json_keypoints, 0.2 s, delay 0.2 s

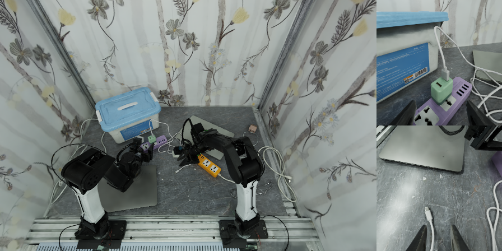R 296 -31 65, -22 71 -67, 95 32 3, 29. L 389 155 89, 95 -25 -17, -25 -97 -1, 62. Camera -127 -68 887, 63 0 -78, 0 -100 0
{"right": {"points": [321.9, -115.5, 145.2, 272.6, -38.3, 64.1, 318.9, -22.8, 65.3]}, "left": {"points": [275.0, 185.0, 109.6, 379.0, 115.4, 88.7, 399.8, 195.1, 89.3]}}

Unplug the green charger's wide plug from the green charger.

{"right": {"points": [341.8, -118.6, 187.8, 290.9, -32.7, 116.8, 338.3, -19.3, 116.2]}, "left": {"points": [284.3, 180.2, 100.4, 388.6, 111.2, 78.4, 409.0, 191.3, 79.4]}}
